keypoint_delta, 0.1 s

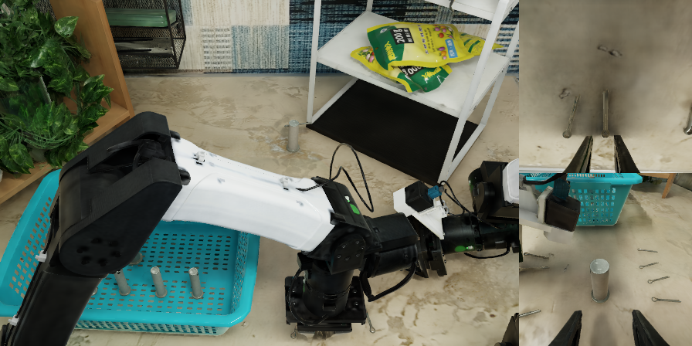R 181 670 489, -92 36 12, 13 -2 99, 50. L 73 693 356, -1 100 0, 100 1 -1, 23. Camera 713, -1 72 69, 100 2 0

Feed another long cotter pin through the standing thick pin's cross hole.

R499501497499497494500499503 L499494497498500500507501500
